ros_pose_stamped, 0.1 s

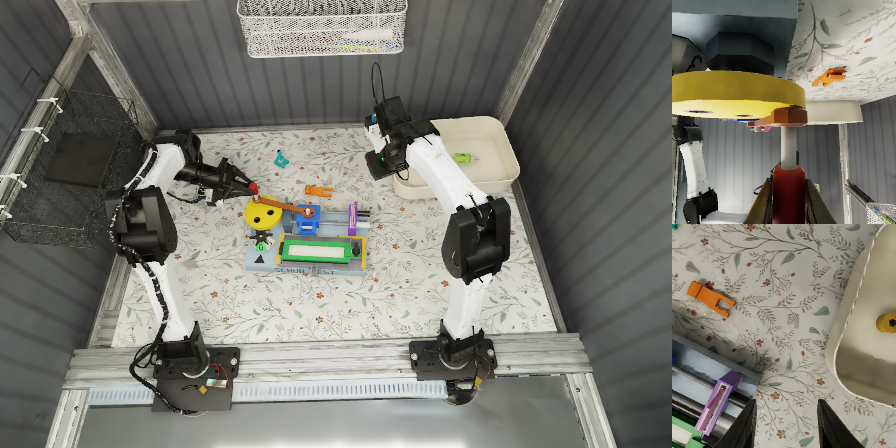R 431 -157 182, 40 15 -90, 38 -93 1, 43. L 411 183 142, 1 -84 -54, 100 -1 2, 19. Camera -182 -48 959, 50 1 -86, -3 -100 -3
right_pose: {position: {x: 0.4313, y: -0.1573, z: 0.1816}, orientation: {x: -0.957, y: -0.189, z: -0.218, w: 0.037}}
right_gripper: {position: 0.0430}
left_pose: {position: {x: 0.4107, y: 0.1834, z: 0.1417}, orientation: {x: 0.626, y: 0.615, z: -0.334, w: 0.345}}
left_gripper: {position: 0.0193}

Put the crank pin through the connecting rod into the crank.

right_pose: {position: {x: 0.4311, y: -0.1572, z: 0.1815}, orientation: {x: -0.957, y: -0.189, z: -0.217, w: 0.036}}
right_gripper: {position: 0.0431}
left_pose: {position: {x: 0.4111, y: 0.1832, z: 0.1243}, orientation: {x: 0.624, y: 0.618, z: -0.339, w: 0.336}}
left_gripper: {position: 0.0000}
